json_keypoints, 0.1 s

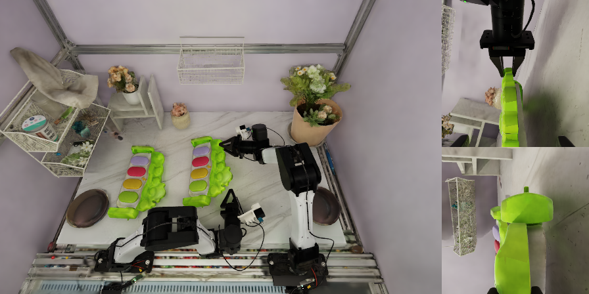R 460 -39 87, 25 93 -27, 0 -28 -96, 22. L 216 -81 93, 100 -5 -3, -4 -29 -96, 61. Camera -139 -46 894, 59 2 -81, 2 -100 -1
{"right": {"points": [430.8, -150.6, 119.6, 460.4, -33.0, 107.8, 460.4, -44.7, 67.0]}, "left": {"points": [96.4, -75.1, 95.7, 214.6, -92.8, 54.0, 217.8, -69.3, 131.1]}}

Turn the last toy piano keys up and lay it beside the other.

{"right": {"points": [430.7, -150.6, 119.9, 460.5, -35.0, 101.1, 460.5, -42.9, 73.9]}, "left": {"points": [95.9, -76.8, 99.1, 214.1, -96.1, 57.5, 217.1, -74.2, 136.2]}}
